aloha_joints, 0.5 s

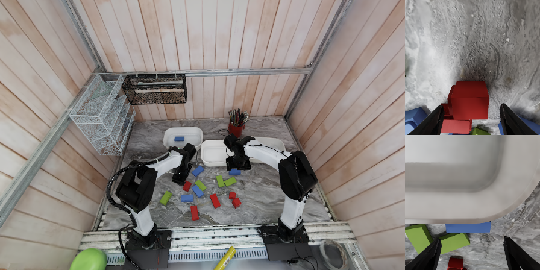R joints 31 107 78 -57 4 31, 309 -134 65, 7 -2 -100, 0 -100 2, 76. L joints -30 104 66 -53 -5 -100, 278 163 39, 3 8 -100, 94 -35 0, 66. Camera -121 48 897, 63 0 -78, -3 -100 -2
[-0.518, 1.807, 1.160, -0.932, -0.089, -1.740, 0.70, 0.535, 1.872, 1.358, -1.002, 0.065, 0.541, 0.81]

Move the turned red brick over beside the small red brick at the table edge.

[-0.510, 1.808, 1.131, -0.912, -0.090, -1.735, 0.54, 0.540, 1.826, 1.450, -1.128, 0.052, 0.546, 0.81]
